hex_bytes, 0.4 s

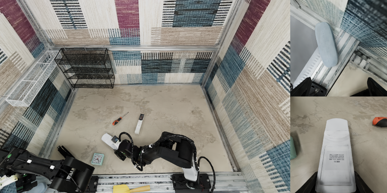R -177 862 303, -67 59 46, 56 -1 83, 55. L -567 744 111, -39 91 -18, -56 -7 83, 92. Camera 890, -1 77 64, 100 1 0

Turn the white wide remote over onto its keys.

8008008008008008009D485D79483F89483F70900C
